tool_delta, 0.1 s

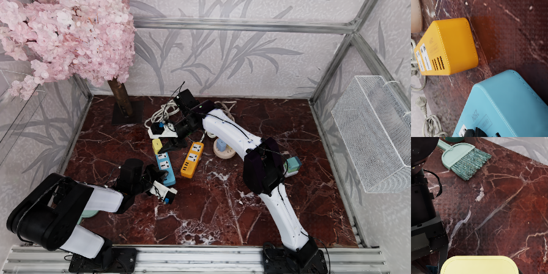R -148 688 438, -78 56 -27, -42 -15 90, 42. L -137 813 391, 54 58 61, -40 82 -42, 0. Camera 854, 2 82 57, 100 -2 0

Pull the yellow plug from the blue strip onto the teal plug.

R455491525505493509487 L505529498488501496500
